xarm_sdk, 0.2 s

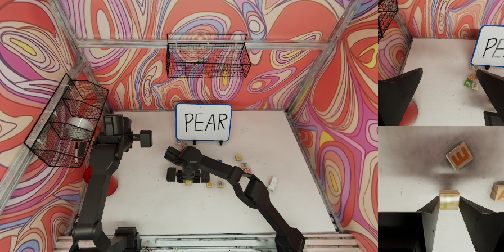R 263 84 42, 1 1 -100, -3 -100 -1, 26. L 358 308 287, 75 -1 -66, 0 -100 1, 86. Camera -87 81 912, 62 0 -79, 0 -100 0
right.set_servo_cartesian([263.2, 84.1, 42.1, -179.3, -0.4, -1.9])
right.set_gripper_position(260)
left.set_servo_cartesian([357.7, 307.9, 287.5, 179.0, -48.7, 1.0])
left.set_gripper_position(850)

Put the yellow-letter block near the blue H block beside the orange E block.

right.set_gripper_position(163)
left.set_servo_cartesian([357.7, 307.9, 287.6, 179.0, -48.8, 0.9])
